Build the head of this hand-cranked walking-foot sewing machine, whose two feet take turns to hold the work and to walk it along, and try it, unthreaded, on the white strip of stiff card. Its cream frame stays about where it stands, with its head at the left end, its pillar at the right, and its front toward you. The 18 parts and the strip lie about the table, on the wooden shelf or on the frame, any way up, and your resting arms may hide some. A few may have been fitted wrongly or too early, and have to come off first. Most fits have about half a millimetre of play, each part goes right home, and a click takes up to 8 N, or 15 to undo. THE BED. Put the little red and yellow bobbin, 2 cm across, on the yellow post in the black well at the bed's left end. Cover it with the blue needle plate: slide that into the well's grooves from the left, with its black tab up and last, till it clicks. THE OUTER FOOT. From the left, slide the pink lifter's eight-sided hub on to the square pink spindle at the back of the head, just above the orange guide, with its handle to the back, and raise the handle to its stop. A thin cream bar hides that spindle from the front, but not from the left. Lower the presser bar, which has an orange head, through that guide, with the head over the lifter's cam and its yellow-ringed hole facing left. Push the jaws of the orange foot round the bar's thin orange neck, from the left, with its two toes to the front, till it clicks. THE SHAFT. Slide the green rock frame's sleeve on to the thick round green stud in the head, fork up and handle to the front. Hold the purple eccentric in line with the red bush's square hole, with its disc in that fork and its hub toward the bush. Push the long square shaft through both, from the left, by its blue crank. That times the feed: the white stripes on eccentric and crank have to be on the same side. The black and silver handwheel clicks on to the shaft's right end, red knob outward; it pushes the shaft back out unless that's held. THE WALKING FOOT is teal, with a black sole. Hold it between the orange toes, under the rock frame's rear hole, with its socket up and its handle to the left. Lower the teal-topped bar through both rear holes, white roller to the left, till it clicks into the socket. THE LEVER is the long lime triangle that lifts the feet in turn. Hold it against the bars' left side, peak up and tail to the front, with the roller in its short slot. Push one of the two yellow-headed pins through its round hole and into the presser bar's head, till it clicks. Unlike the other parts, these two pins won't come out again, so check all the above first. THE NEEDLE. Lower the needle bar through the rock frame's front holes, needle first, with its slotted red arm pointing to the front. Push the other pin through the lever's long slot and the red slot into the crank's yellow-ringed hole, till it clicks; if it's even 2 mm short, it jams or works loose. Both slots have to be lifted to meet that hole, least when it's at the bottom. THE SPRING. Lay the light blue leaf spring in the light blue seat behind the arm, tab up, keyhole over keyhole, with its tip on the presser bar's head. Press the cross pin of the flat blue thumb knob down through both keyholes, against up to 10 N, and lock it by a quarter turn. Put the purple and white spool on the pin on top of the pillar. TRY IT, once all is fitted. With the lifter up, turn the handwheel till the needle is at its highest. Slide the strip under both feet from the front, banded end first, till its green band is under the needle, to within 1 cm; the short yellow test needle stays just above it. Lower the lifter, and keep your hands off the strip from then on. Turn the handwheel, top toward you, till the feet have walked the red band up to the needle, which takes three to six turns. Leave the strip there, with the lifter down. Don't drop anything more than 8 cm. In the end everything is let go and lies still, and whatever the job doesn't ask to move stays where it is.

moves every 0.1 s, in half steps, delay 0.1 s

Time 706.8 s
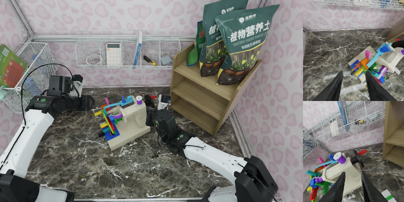C550 R501661373468525591589540520037 L430651378519574564598487486049

R514484522481496532500 L468528492528546495500
R512484522481496532500 L470530483531546494500
R510488521479494532500 L479534475533546494500
R510492519479494530500 L486538468531546494500
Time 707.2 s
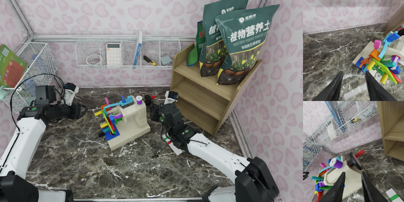C550 R504661376465528589583553516037 L422658375528571564595487473049

R508498521477494531500 L495538464533546494500
R506506521475494529500 L503540461536548495500
R502512522474494527500 L511538459533546494500
R500522522471492528500 L519540458535546493500
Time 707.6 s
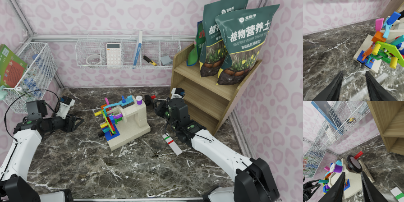C550 R508660379460530587574566511037 L417669368539566565590488459049

R498528525469492528500 L527540456537548491500
R498522521472494523500 L528532464533542492500
R494524521470494526500 L532532464537544489500
R492526524467494529500 L536534463542546486500
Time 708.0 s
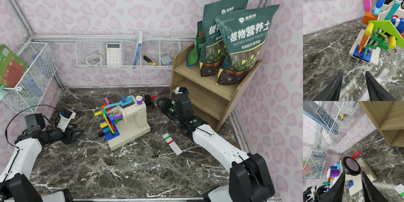C550 R510664383455536581564577502037 L417679359552559562581491442049

R493530530463494533500 L539546458543548480500
R491532530459496534500 L543550459545548478500
R485528527461496534500 L539544466540540474500
R482520522465496531500 L531536472534530475500
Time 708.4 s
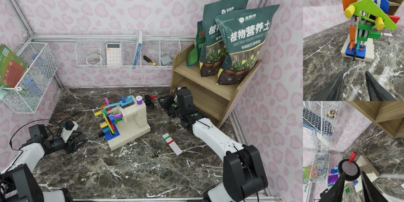C550 R510668387449542575552585489037 L421689352566548558568494427049

R483516519470496526500 L524526477528522477500
R486512513477498518500 L517512483523516482500
R485512517475500521500 L514498487517512485500
R486512521473500521500 L513488492516508485500
